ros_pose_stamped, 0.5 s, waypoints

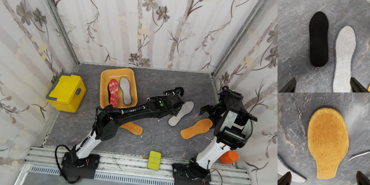R 285 -408 66, -11 19 -98, -87 -50 0, 95. L 338 -181 134, 61 -34 -72, -48 -88 1, 80. Camera -116 -13 892, 57 4 -82, 9 -100 2
right_pose: {position: {x: 0.2849, y: -0.4080, z: 0.0663}, orientation: {x: -0.860, y: 0.498, z: 0.096, w: 0.053}}
right_gripper: {position: 0.0949}
left_pose: {position: {x: 0.3382, y: -0.1806, z: 0.1335}, orientation: {x: 0.898, y: -0.229, z: 0.362, w: 0.096}}
left_gripper: {position: 0.0802}

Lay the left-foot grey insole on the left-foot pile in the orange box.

right_pose: {position: {x: 0.2849, y: -0.4079, z: 0.0662}, orientation: {x: -0.860, y: 0.498, z: 0.097, w: 0.053}}
right_gripper: {position: 0.0972}
left_pose: {position: {x: 0.3213, y: -0.2442, z: 0.0684}, orientation: {x: 0.884, y: -0.314, z: 0.328, w: 0.114}}
left_gripper: {position: 0.0812}
